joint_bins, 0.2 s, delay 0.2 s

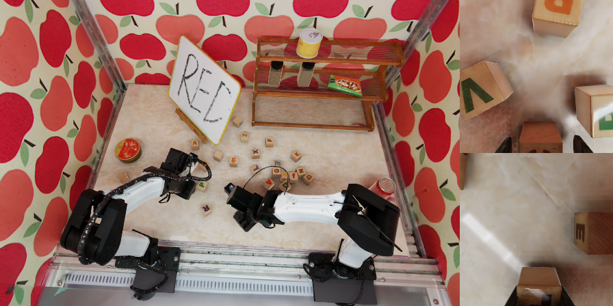R joints 67 96 50 -25 7 21, 150 2 30, 24 25 -94, 71 -70 0, 30. L joints -19 79 32 -24 1 5, 246 213 25, 31 -14 -94, -42 -91 -1, 48. Camera -149 27 955, 50 3 -86, 5 -100 -1

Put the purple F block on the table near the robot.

128 128 128 128 128 128 44 129 128 128 128 128 128 128
